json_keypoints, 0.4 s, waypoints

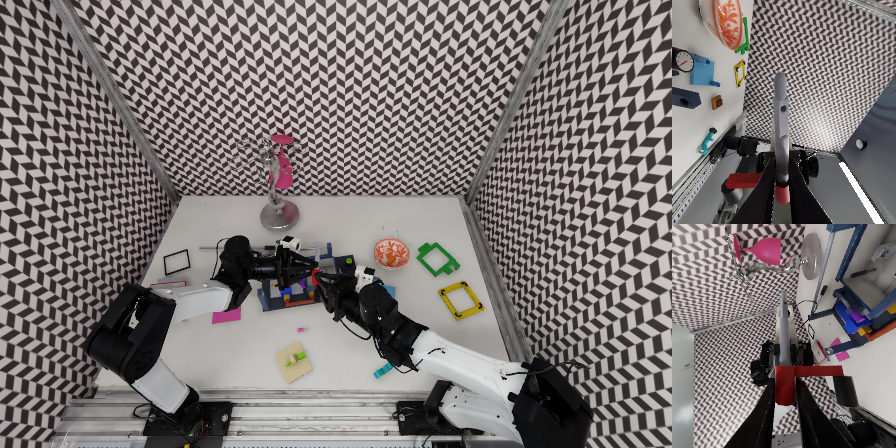R 253 -16 226, 67 73 -16, -28 5 -96, 24. L 296 0 214, 1 -100 -1, 26 0 96, 12. Camera -107 -60 880, 63 0 -77, 0 -100 -1
{"right": {"points": [173.5, -103.9, 245.3, 259.5, -17.5, 247.2, 247.4, -15.5, 205.4]}, "left": {"points": [294.8, 119.6, 214.7, 300.6, -0.4, 229.2, 292.3, -0.4, 198.7]}}

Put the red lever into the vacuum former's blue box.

{"right": {"points": [172.9, -103.4, 245.3, 258.4, -17.1, 244.0, 248.0, -15.8, 207.0]}, "left": {"points": [294.4, 119.5, 216.0, 299.0, -0.6, 224.9, 293.7, -0.5, 204.8]}}
